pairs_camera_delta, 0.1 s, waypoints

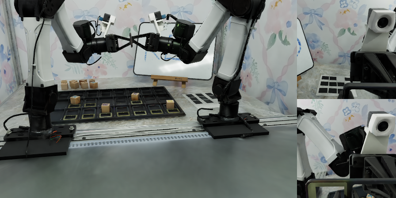R -54 -223 953, -98 -15 -10, -7 -16 98, 13. L -75 -228 1010, 99 -14 6, 8 16 -98, 5. Camera 373, 0 -95 -32

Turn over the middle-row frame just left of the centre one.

R: position x=+0 y=+0 z=+1 rotation rx=+0.2 ry=+0.2 rz=+0.3 grip=+18 | L: position x=+0 y=+1 z=-2 rotation rx=+0.4 ry=+0.2 rz=+0.3 grip=-5
